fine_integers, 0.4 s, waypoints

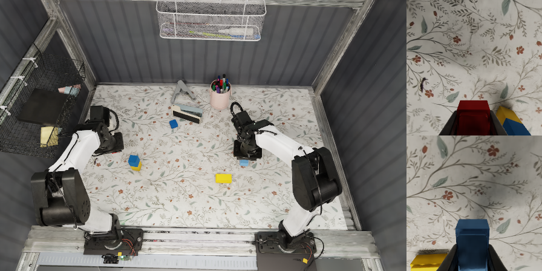R 310 -172 66, 16 -1 -99, -7 -100 0, 31. L 322 346 99, 32 8 -94, 23 -97 0, 31. Camera -155 -9 940, 54 1 -84, 2 -100 1
30977,-17189,6559,31215,-1167,2551,3102,32229,34625,9866,-30351,-3515,-5186,3121

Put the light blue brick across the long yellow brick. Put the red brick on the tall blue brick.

27189,-13196,7839,31208,-1594,2621,904,30457,31103,12526,-30929,-560,-5363,928
